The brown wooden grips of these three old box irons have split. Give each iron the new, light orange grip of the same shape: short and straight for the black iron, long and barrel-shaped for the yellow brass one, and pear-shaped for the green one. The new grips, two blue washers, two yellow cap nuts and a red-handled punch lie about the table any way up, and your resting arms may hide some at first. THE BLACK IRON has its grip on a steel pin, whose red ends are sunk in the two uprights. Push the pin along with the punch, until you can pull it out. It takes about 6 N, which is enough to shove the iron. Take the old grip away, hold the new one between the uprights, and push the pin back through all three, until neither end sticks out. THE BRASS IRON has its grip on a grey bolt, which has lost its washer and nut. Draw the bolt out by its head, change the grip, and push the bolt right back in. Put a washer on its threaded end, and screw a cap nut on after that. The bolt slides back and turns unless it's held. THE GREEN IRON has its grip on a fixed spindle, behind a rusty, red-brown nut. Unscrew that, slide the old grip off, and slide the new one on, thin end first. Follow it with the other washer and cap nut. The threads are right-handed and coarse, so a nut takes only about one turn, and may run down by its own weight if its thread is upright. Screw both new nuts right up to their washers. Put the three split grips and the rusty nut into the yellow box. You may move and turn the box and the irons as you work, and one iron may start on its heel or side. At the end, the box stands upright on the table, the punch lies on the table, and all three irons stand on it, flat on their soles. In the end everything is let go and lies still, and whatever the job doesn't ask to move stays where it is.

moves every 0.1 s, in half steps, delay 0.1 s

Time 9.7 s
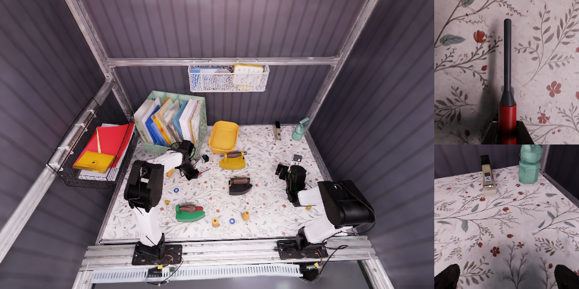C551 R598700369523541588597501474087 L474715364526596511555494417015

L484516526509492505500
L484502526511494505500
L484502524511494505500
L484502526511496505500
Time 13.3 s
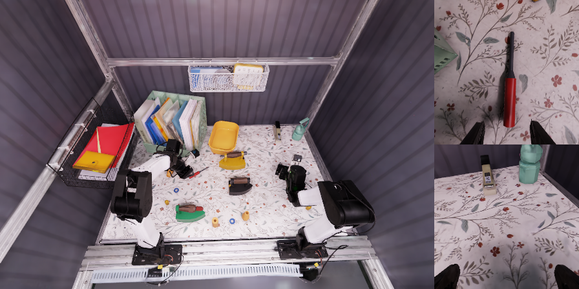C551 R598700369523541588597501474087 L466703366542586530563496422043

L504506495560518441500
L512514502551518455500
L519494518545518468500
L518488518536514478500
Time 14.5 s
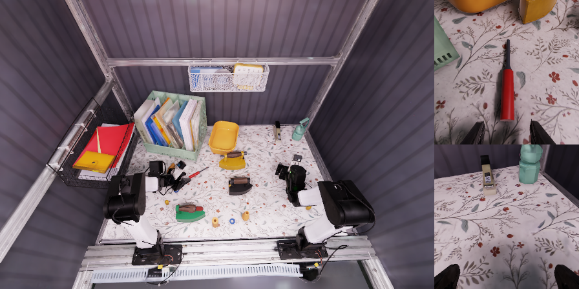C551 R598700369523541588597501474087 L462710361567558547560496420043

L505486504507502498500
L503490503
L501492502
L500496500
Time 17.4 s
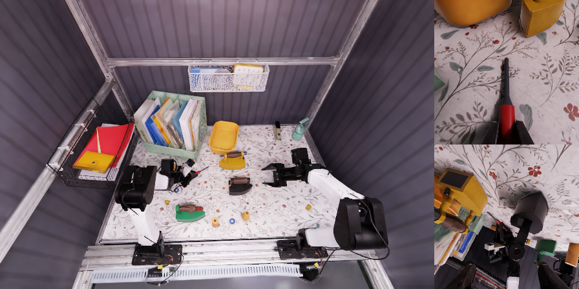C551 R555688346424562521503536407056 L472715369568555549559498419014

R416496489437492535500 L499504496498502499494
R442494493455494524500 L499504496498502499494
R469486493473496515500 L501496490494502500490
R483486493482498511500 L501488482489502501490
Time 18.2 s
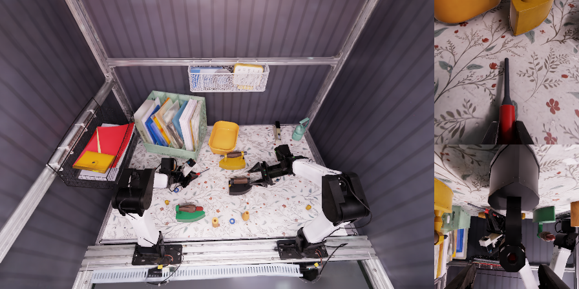C551 R542690345414550500504505400056 L474711365570559541554495416014

R494492492493498504500 L596406383505584485490
R495496494495498503500 L592420384503580482490
R497498495 L566440407501560484490
L546448432503542484490
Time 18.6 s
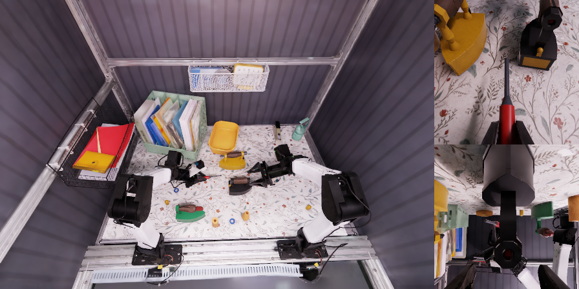C551 R541689345413549497504502400056 L488698351582555514518497402014

L525460458502524486490
L514466475502514488490
L509468484503508489490
L507468490503506489490
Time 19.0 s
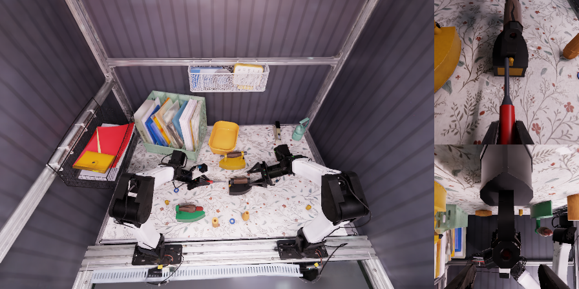C551 R541689344413548497504501400056 L491696346585553503506496400014

L507470492503506490490
L507470492503504490490
L506472495502504492490
L503480497504502495490
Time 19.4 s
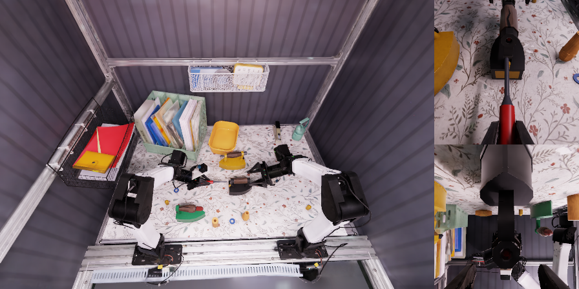C551 R541689344413548497504501400056 L492694345586551502505496400014

L502490499
hold
hold
hold
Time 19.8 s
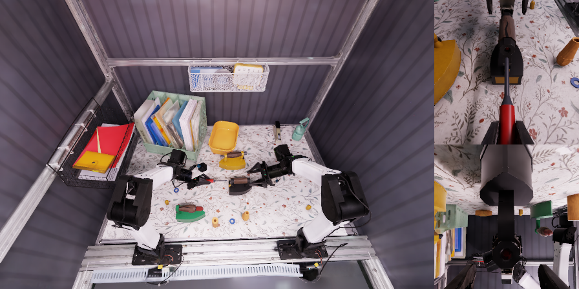C551 R541689344413548497504501400056 L492692345587549502504498400015

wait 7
R491504508502502501500 L501502502501498498490
R481510515504504501500 L503502503
R471516512 L507502504
R474526504 L510504501499500496490
R477532499495504496500 L510504501
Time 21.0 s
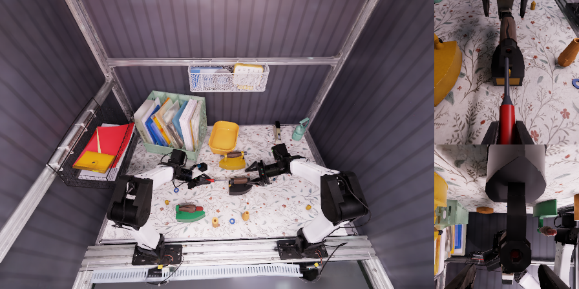C551 R538688346412547498505505400056 L493692345587549503504499400015

R484530499495504496500 L508506500
R491524501497504497500 L504506499
R494524498497502497500 L505508497497498495490
R495526494495502496500 L507510496497498495490
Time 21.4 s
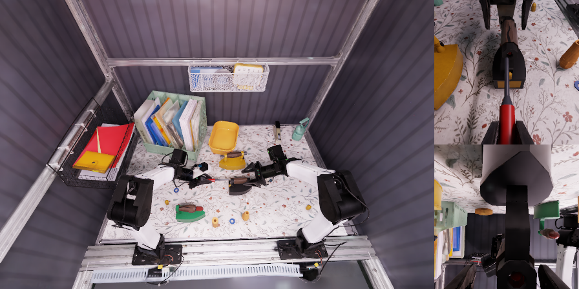C551 R534690346412547498504504400056 L494691345588548503504500400015

R492528491495500496500 L510510495495500494490
R493526489495500496500 L509504497
R498522493495502496500 L507504498
R502520494495502496500 L506508495
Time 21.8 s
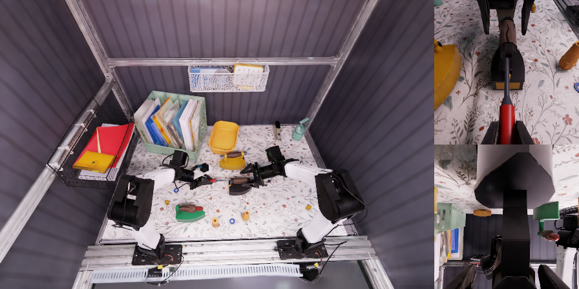C551 R532692345412547497505503400056 L495692345588547503504499400015

R504518495497502495500 L506510495
R504518495 L504508495
R504518495 L502506499
R504518495 L501506498
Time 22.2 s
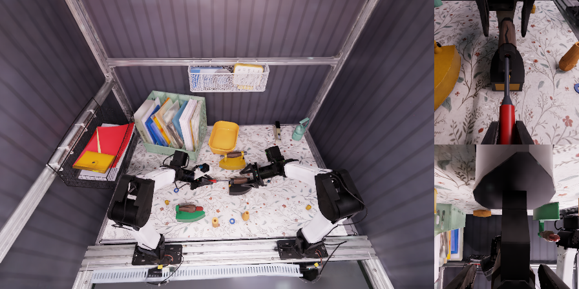C551 R532692345412547497505503400056 L495692345588547503504499400015

R504516495 L501506498
R503512497 L501506498
R501504498498500499463 L501508498
R500500500500500500463 L501508498
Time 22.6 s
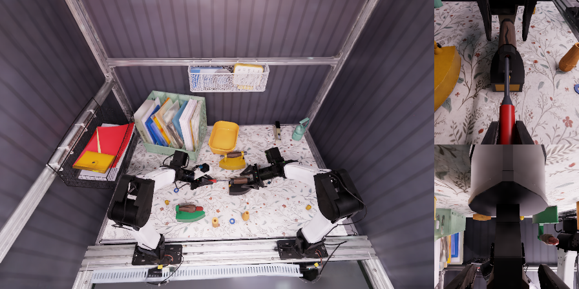C551 R533694344413549497505502400048 L495692345589546503504499400015

R500500500500500500480 L501508498
R500500500500500500492 L500506500
R500500500500500500492
R500500500500500500492
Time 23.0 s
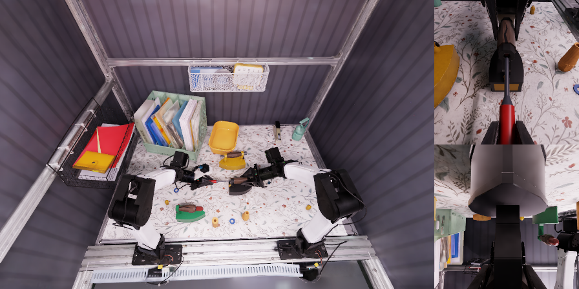C551 R533694344413549497505502400028 L496693344589546503504498400015

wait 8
L504498501
L507498504501500498490
L508500502
L508502500
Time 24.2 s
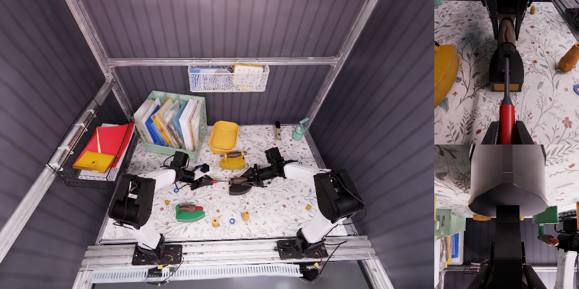C551 R533694344413549497505502400028 L496693345589546503504497400015

L508500500
L506502500
L506502500
L508498502
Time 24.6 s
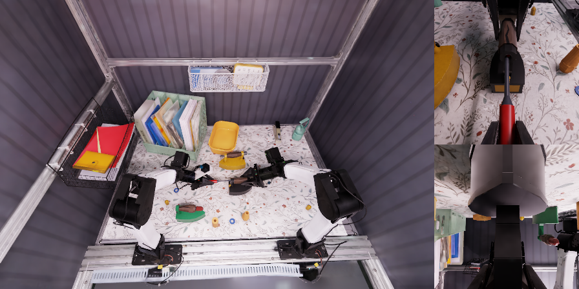C551 R533694344413549497505502400028 L496693345589545503505497400015

L508496502
L510494501
L511494499
L511496497
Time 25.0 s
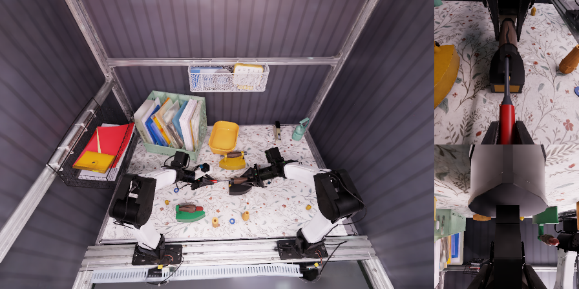C551 R533694344413549497505502400028 L496693345589545503505496400015

L513496500
L516498503
L522498503
L526498504
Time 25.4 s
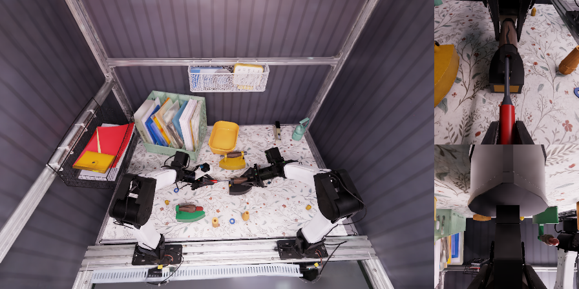C551 R533694344413549497505502400028 L497693345589545503505495400015

L532498504506502500490
L530500503506502500490
L529500502
L520500502
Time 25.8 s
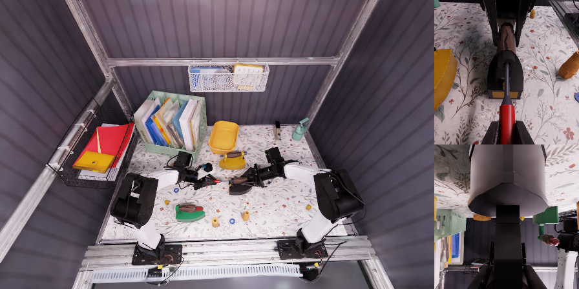C551 R533694345413549497504502400028 L500693345590545502504495400015

L515500500
L510502501
L510502501
L508502500
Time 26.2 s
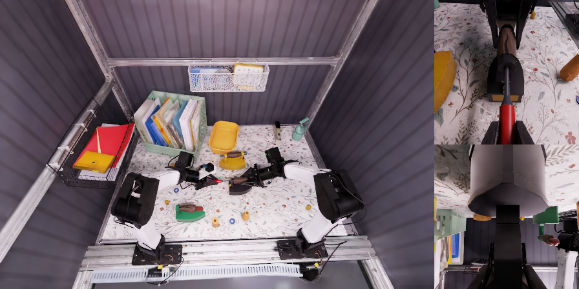C551 R533694345413549497504502400028 L501693345590544502504495400015

L508502500
L506502500
L504502499
hold
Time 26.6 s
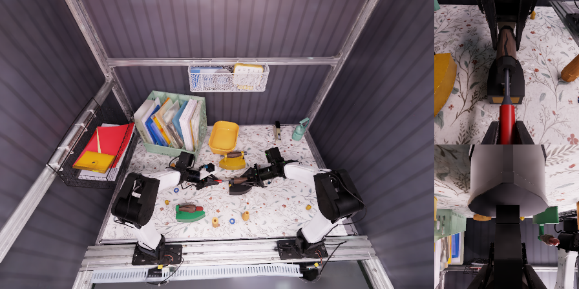C551 R533694345413549497504502400028 L502693345590544502504497400015

hold
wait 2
L503500503
L509500505
L518500503
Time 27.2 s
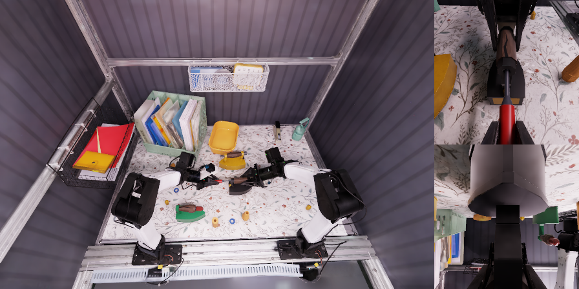C551 R533694345413549497504502400028 L503693345590544503504498400015

L527500502
L525500501
L518502501
L510504501
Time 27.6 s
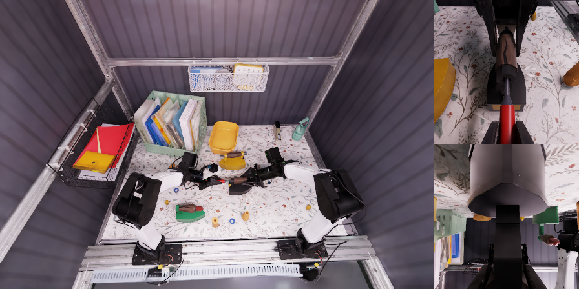C551 R533694345413549497504501400028 L506693345589545503504499400015

L506504502
L493504496498502501490
L479506494
L461506490498504501490
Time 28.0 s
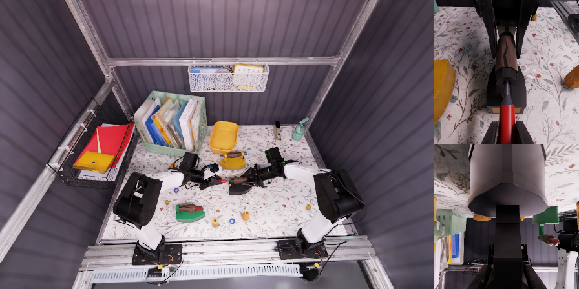C551 R533694345413549497504501400028 L507693345590544503504499400015

L447508488495504503490
L440508484491504501490
L455506484493502504490
L460504486493502504490
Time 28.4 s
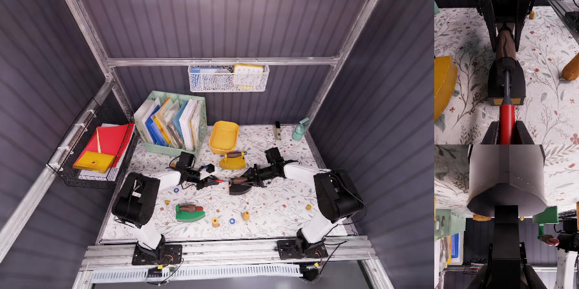C551 R533694344413549497505502400028 L502693345590543502502500400015

L464502489494500505490
L461502490493498504490
L463500491493498504490
L464500493493498504490
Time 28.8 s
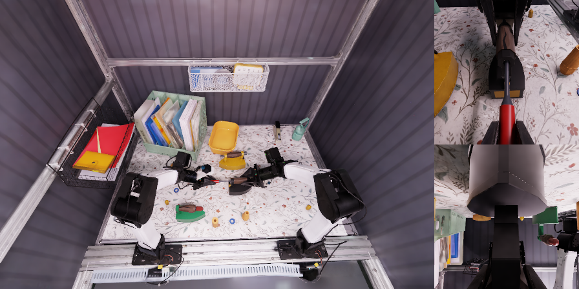C551 R533694344413549497505502400028 L498693345590543502502500400015

L468500494494498505490
L470498497495496503490
L473496500
L478492504
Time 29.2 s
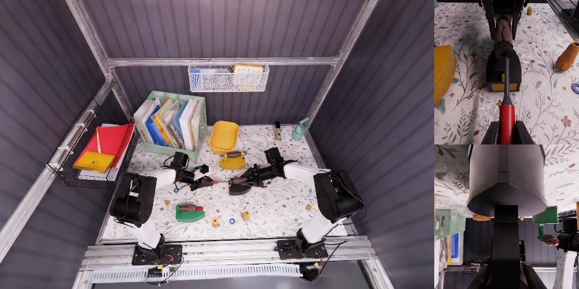C551 R533694344413549497505502400028 L495694344590544501502497400015

L482492505
L484490504
L486490504
L486490506
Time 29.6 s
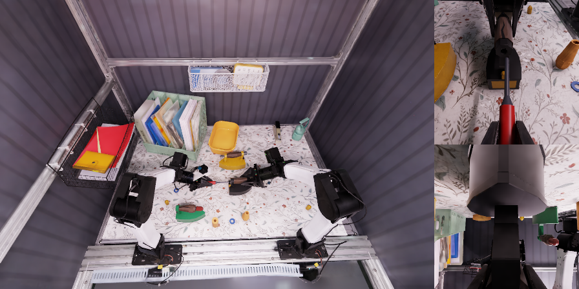C551 R533694344413549497505502400028 L494695344589545501502497400015

L486490506
L490488505
L494488505
L499488504
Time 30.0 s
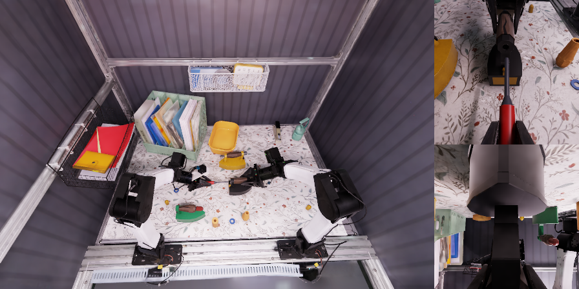C551 R533694344413549497505502400028 L493695344589545501504496400015

L501488504
L501492502
L500496500
hold
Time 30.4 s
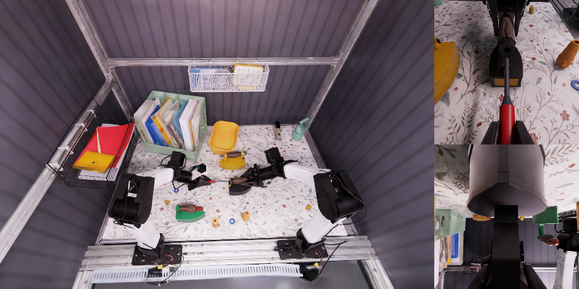C551 R533694344413549497505502400028 L493693344589545502504497400015

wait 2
L494510506503494503490
L488522513506488506490
L472548508505480510490
L460572502504474514490
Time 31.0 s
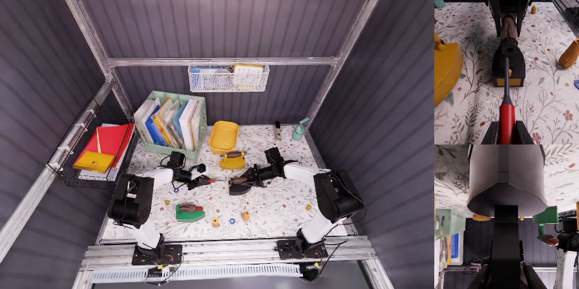C551 R533694344413549497505502400028 L492694345589545505506500400015

L464570502502476515490
L473564506502480513490
L484556510503486509490
L486560504502488507490
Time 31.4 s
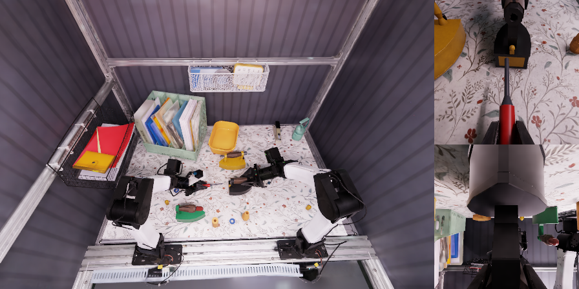C551 R533694344413549497505502400028 L488702344586549513514500401015

L487558500498490508490
L490554499496492507490
L493546502496494507490
L494546500494494506490
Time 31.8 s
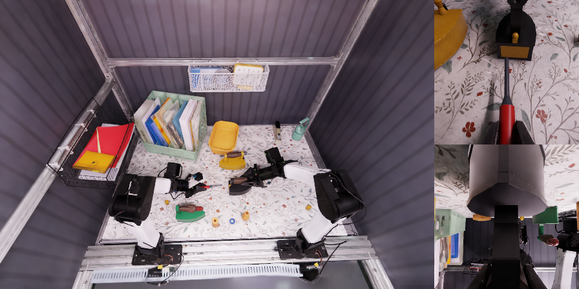C551 R533694344413549497505502400028 L487707344586549515517502401015

L494548494492496506490
L492548491492496506490
L493546489490496505490
L493546489490496505490
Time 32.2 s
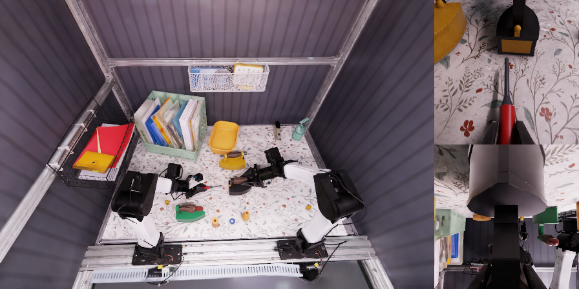C551 R533694344413549497505502400028 L487710344586549515517501401015

L495540490492496506490
L495534490492496506490
L495530490494496506490
L494528492494496506490
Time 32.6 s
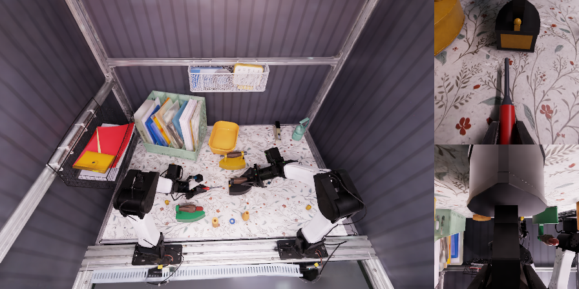C551 R533694344413549497505502400028 L487712344586550515517500401015

L495528490494496506490
L495528490492496506490
L494526492493496504490
L497516495495498503490
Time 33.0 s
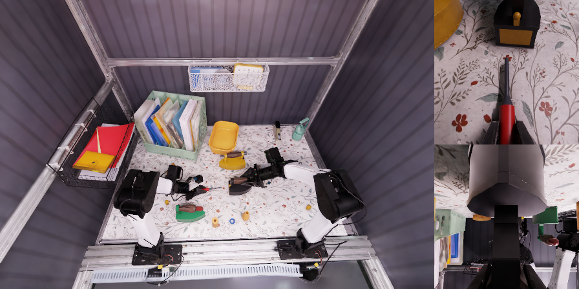C551 R533694344413549497505502400028 L486714343585551515518499402015

L498506499
L498506499
L499506498
L499506498
L499504498
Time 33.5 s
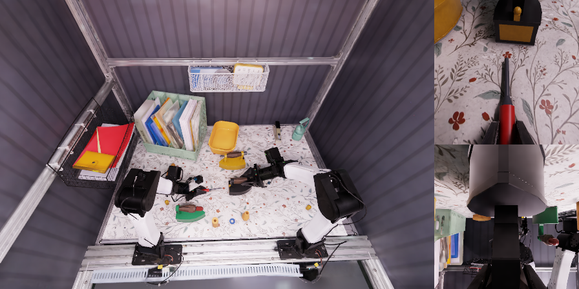C551 R533694344413549497505502400028 L486715343585551515518498402015

L499504498
L499504498
L499504498
L499504498
L499504498
L499504498
R500500500500500500515 L499504498498498501516
R500498500500500500515 L499504498498498501516
R500500500500500500511 L499504498499498502513
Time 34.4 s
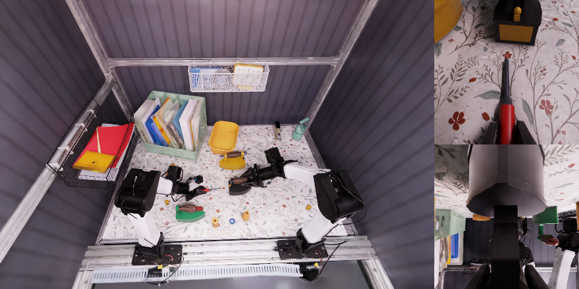C551 R533694344413549496505501400036 L486715343585551515518498402023

L498504501
hold
hold
hold
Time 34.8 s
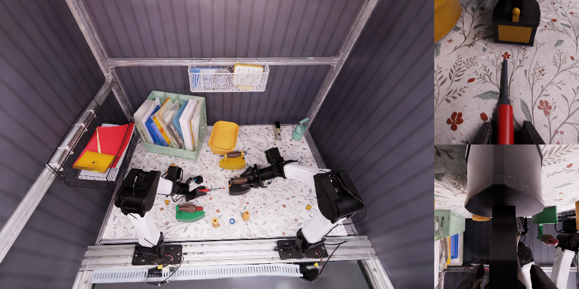C551 R533694344413549496505501400041 L486715343585551515518498402029

hold
R513500498 L491494489495502503500
R525502493500498500500 L484486476491504503500
R551500490 L472464483495502503500
R572500491 L465442491498500501500
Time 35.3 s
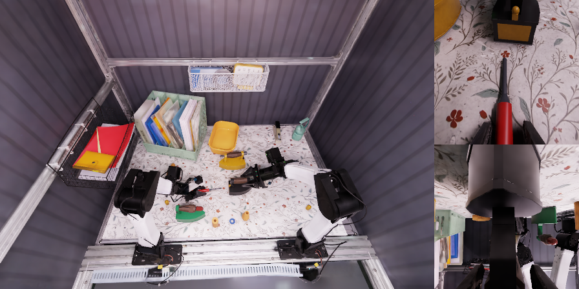C551 R534694344413549496505501400041 L485715342584552514519497402029

R574496497500500500500 L475444501
R564492503502500501500 L491444510511504493500
R539490503 L511444503509508492525
R522490504 L523440501505510491525
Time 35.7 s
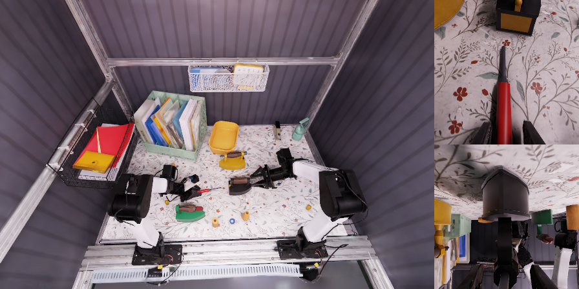C551 R546695344413549499502500400041 L480713340581557514522492403035

R508492500 L548410508504514493513
R504492501 L571386515506516494500
R503492503 L610362523510520495500
R503492505 L636354527510520495500
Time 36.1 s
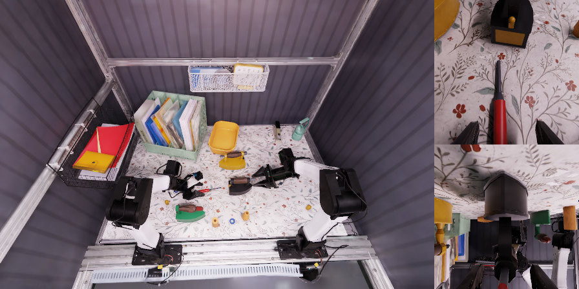C551 R547695344413549497503500400041 L486705341580560509517492402054

R502492507 L656370529511518491500
R502492507 L661388526510514488500
R502494507 L633436516505510489500
R501498502 L610470510503508489500
